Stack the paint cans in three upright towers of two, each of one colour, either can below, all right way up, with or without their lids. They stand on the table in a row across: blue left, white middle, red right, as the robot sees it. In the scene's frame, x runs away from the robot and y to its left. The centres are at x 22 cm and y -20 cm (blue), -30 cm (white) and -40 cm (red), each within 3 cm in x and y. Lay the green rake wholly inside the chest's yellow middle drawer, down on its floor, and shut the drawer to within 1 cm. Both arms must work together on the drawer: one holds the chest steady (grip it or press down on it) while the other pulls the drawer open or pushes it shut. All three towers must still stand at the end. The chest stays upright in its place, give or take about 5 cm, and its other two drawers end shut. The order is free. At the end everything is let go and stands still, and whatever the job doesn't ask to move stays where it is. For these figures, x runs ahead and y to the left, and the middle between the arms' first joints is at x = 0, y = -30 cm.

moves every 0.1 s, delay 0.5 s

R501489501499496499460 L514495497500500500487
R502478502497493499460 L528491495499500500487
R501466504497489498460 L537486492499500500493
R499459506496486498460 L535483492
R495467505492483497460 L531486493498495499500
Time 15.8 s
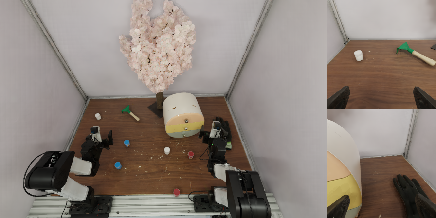C550 R567684370514517598599501485094 L405695372495522597600504504094

R493475504489482498476 L531487494497494499500
R491485502490484498494 L519490496498493499500
R488485502491484499500 L519488496498493499500
R487482502491483498500 L522487495498493500500
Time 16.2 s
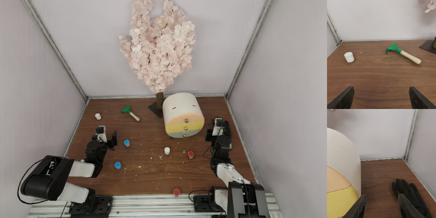C550 R569673371509515598600500491025 L417691370500522598600505498081

R489472504493483498500 L531482494499494499500
R491475503495486498500 L523483496500495499500
R488482504493485498500 L520485496499494499500
R485487504492484498500 L523485494499494500500
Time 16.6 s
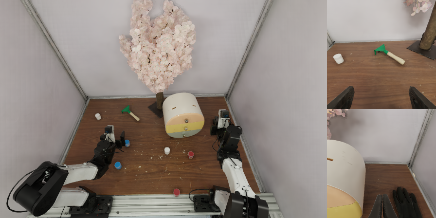C550 R569666373497523597600498504000 L428689368500525597600505499081

R485481507492483498500 L532481493499495499500
R488483504495487498500 L525485495500495499500
R485485504495486499500 L522490496499494500500
R482489506493485499500 L524493495498494501500
